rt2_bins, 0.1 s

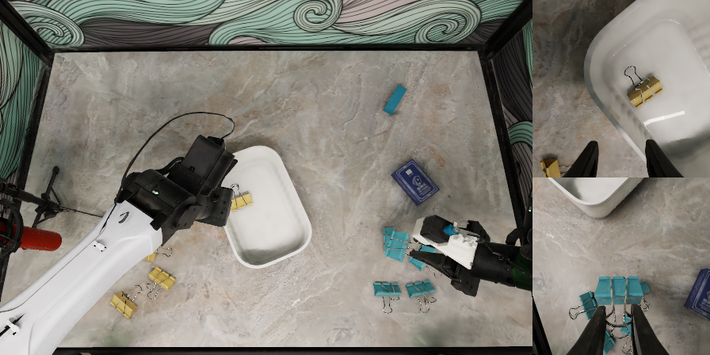R 229 -265 152, 26 61 -74, 90 -43 -3, 20. L 323 104 99, 24 -10 -97, -23 -97 4, 44. Camera 166 -4 753, 30 1 -95, 0 -100 -1

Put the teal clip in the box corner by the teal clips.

0 126 128 120 131 126 131 255 130 125 128 129 129 138 132
